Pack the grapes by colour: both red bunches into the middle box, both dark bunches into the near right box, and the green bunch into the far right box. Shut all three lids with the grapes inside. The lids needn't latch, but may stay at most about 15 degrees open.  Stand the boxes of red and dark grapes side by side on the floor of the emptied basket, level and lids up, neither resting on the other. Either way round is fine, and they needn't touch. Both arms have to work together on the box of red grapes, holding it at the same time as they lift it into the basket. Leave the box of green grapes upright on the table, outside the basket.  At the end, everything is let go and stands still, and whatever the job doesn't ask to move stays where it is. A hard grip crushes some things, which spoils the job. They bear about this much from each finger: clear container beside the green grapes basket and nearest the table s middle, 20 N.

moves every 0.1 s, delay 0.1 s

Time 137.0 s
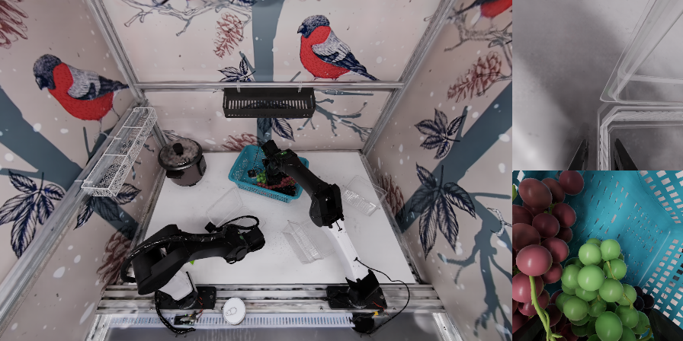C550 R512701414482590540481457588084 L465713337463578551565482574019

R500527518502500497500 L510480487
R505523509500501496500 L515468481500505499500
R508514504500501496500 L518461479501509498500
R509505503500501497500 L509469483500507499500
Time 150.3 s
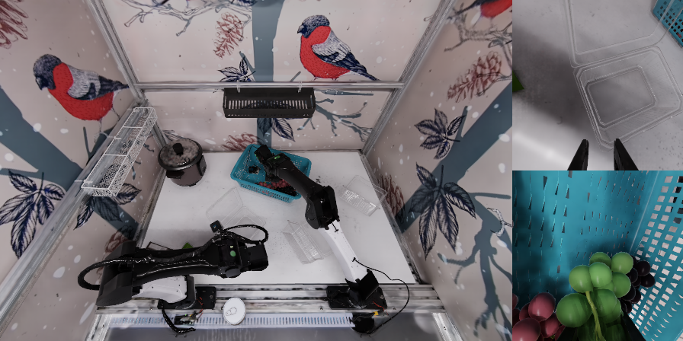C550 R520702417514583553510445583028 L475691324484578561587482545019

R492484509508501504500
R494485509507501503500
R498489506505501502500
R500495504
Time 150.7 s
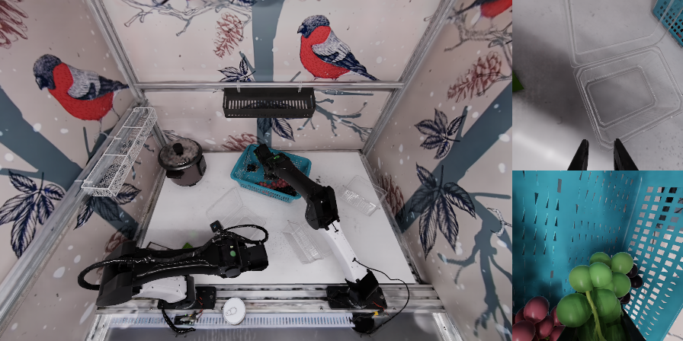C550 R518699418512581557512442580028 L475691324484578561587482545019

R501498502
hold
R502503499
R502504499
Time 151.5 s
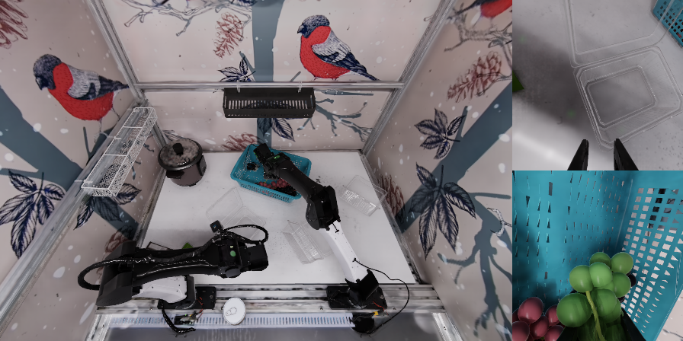C550 R518698419512580559512440579028 L475691324484578561587482545019

hold
R503484500501500501500
R505468499502500503500
R512452496502500504500
R517440494502500506500
R529439490499501507500
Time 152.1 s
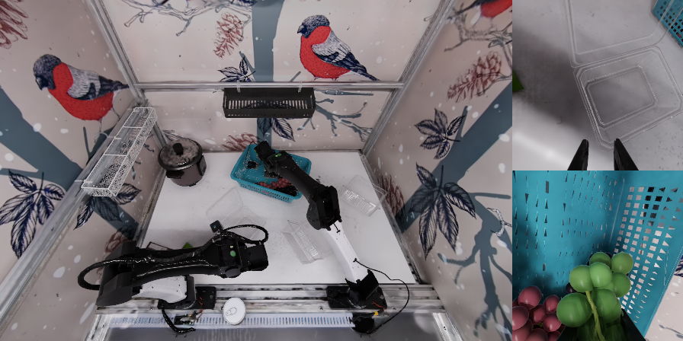C550 R519692418511579560513439578028 L475691324484578561587482545019

R539446487496501508500
R543466483493501508500
R543486480490500508500
R537500480489499507500
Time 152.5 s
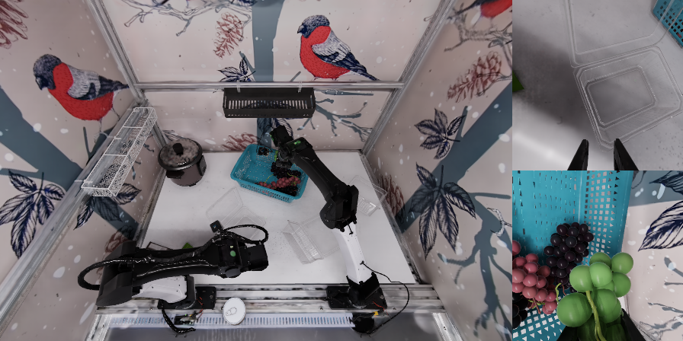C550 R532672415507579560522440577028 L475691324484578561587482545019

R533506483490499508500
R531506484492499509500
R532504484493499510500
R520499491496498509500
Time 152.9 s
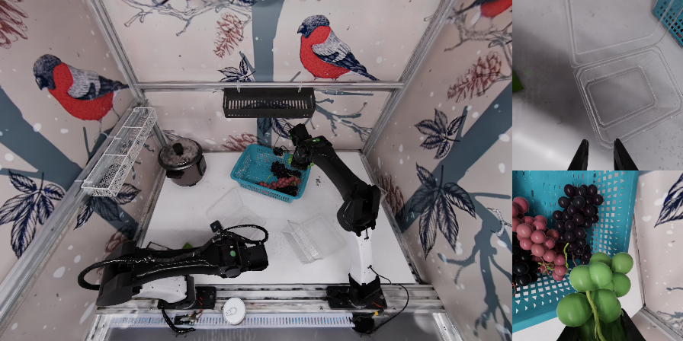C550 R547672409505585552530449581028 L475691324484578561587482545019

R520497493497498510500
R522501491496498510500
R529505486494499511500
R522504490495499509500
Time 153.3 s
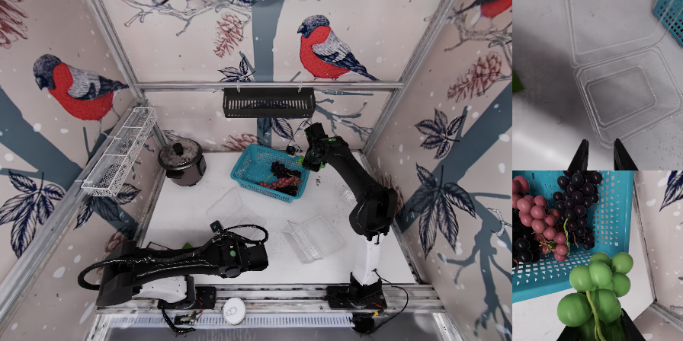C550 R558671405499587549536455582028 L475691324484578561587482545019

R522502491496499510500
R522504489496499511500
R527507484494499512500
R521505489495499510500
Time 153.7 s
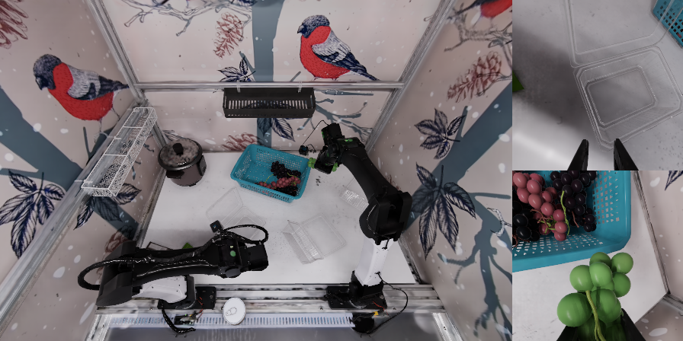C550 R569670401495589545544461581028 L475691324484578561587482545019

R522504489496499510500
R522507486494499511500
R526509481492499512500
R521507486494499510500
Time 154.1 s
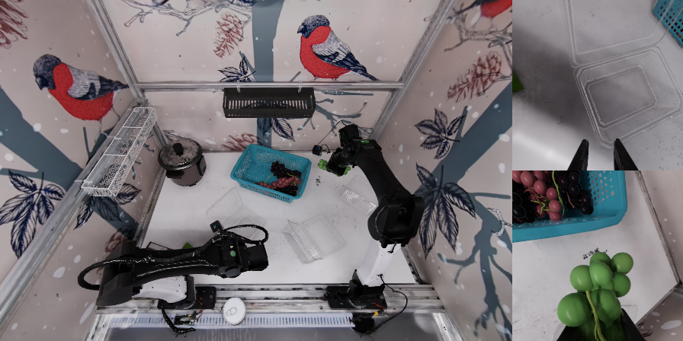C550 R580670399490589543551467579028 L475691324484578561587482545019

R521509484493499511500
R521510482492499512500
R525511479491499514500
R519510482492499511500
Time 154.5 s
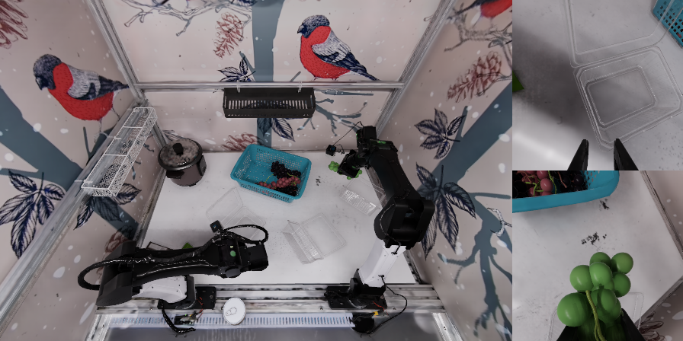C550 R591671395486590541558474577028 L475691324484578561587482545019

R518511482492499512500
R518511482492500513500
R521512481491500514500
R519512485492500513500
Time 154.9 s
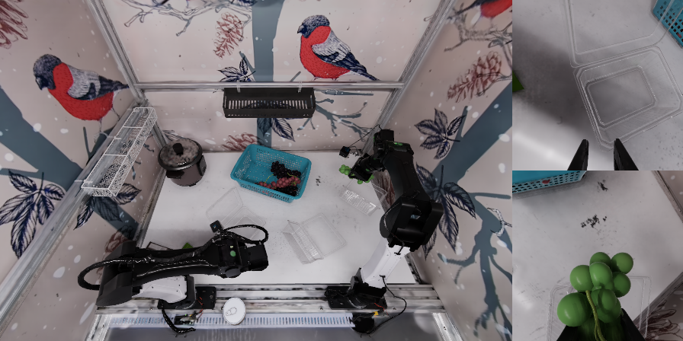C550 R602672391481591537564482575028 L475691324484578561587482545019

R514512489493499512500
R508515491493498512500
R506518492492498512500
R506517493492499512500
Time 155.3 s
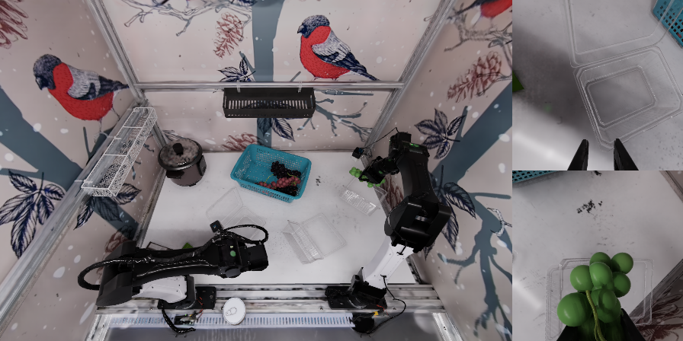C550 R611671387478591536568488572028 L475691324484578561587482545019

R504515494493499511500
R501514495494498511500
R499514495494497510500
R499514496495497510500
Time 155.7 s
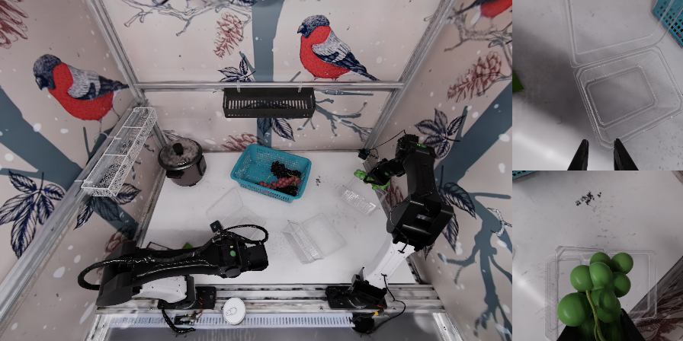C550 R615672385476591534570492571028 L475691324484578561587482545019

R499515496494498510500
R499514496494498510500
R497514498495498510500
R494513498496498509500
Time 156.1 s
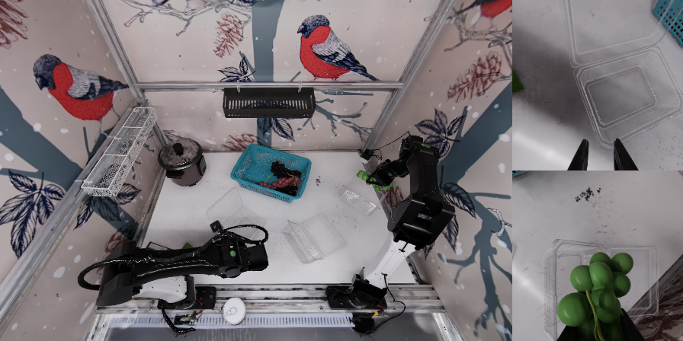C550 R618673384474591533571495570028 L475691324484578561587482545019

R492513498496497509500
R491513499496497509500
R491513499496497508500
R492513499496497508500
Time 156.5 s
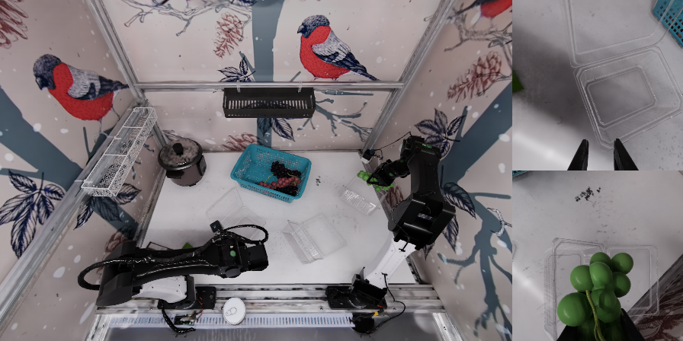C550 R618673384473591532571496570028 L475691324484578561587482545019

R493512499496498507500
R495507499498499505500
R497501500
R499498500
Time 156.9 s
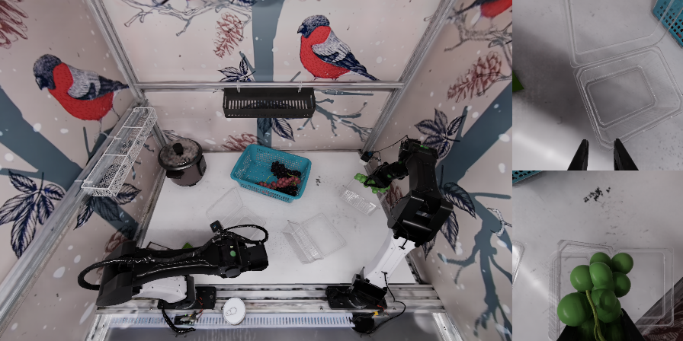C550 R616677384467590529570503571028 L475691324484578561587482545019

hold
hold
hold
R499514498500499499500
R498528496500497499500
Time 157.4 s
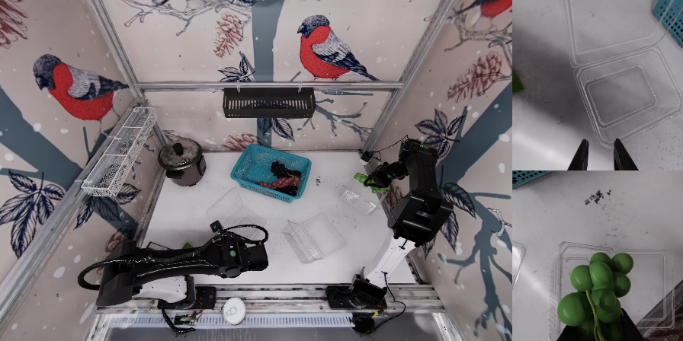C550 R616677384466590529570503571028 L475691324484578561587482545019

R497533495
R495528494503497498500
R494522495506498497500
R491518491506499497500
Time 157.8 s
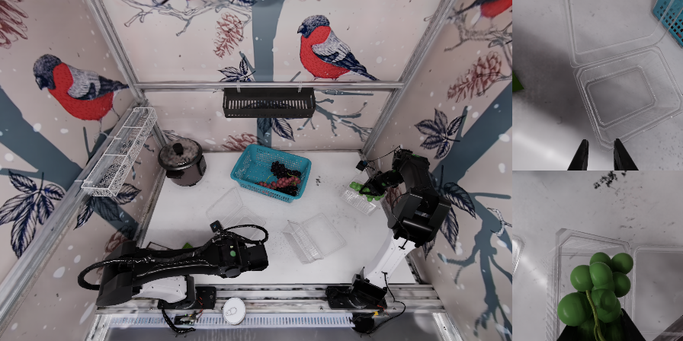C550 R614689380463590523568509573028 L475691324484578561587482545019

R489513491507499496500
R488511492507499496500
R486511492506500497500
R485513492506500497500
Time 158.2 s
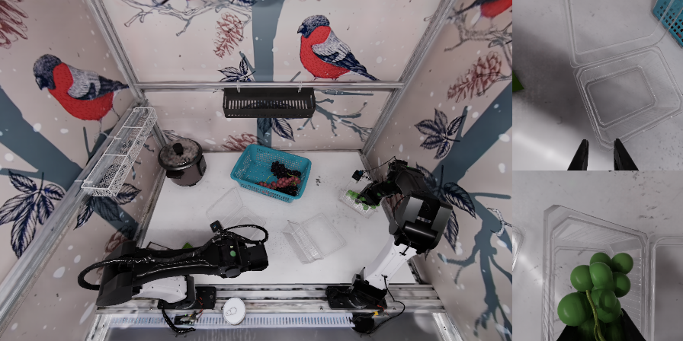C550 R611697374464590524568508573028 L475691324484578561587482545019

R485515491505500497500
R490508496504501498500
R493508499504501497500
R494508501505501497500
